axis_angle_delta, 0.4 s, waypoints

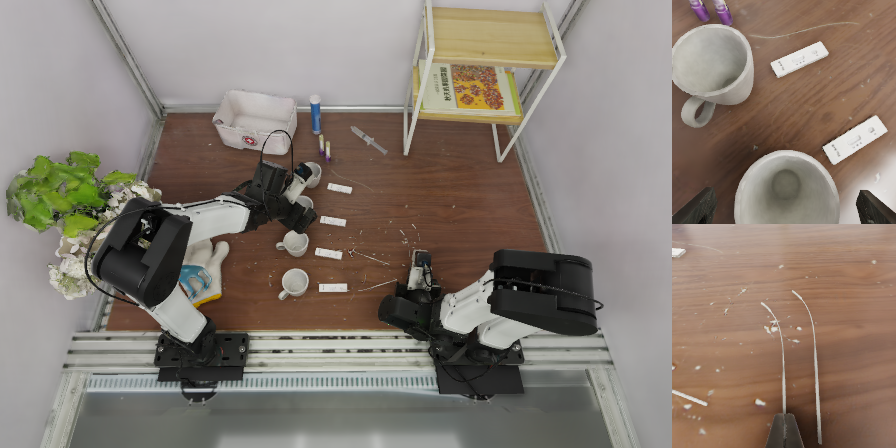R 185 -183 13, 88 -5 -48, -6 -100 -1, 1. L 347 99 63, 48 -42 -77, -66 -75 -1, 93. Camera -150 15 874, 48 -1 -88, -1 -100 1

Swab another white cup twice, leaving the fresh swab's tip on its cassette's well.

right position: -0.4 -0.8 5.2; rotation: -0.97 -0.20 0.12 3.3; gripper: 0.0
left position: 0.0 0.0 0.0; gripper: 9.3
